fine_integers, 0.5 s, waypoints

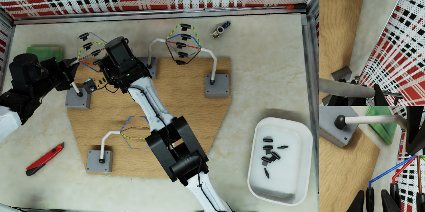R 494 67 104, 35 71 -61, 66 28 70, 25. L 499 149 152, 72 -37 -59, 69 29 66, 10. Camera 123 -238 942, 26 14 -95, 0 -99 -14
49369,6655,10406,-12818,-25037,-13806,2456,49881,14852,15216,14554,16741,2697,989

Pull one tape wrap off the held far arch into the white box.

49092,6536,10071,-13063,-24915,-13508,0,49879,14852,15215,14554,16741,2697,0
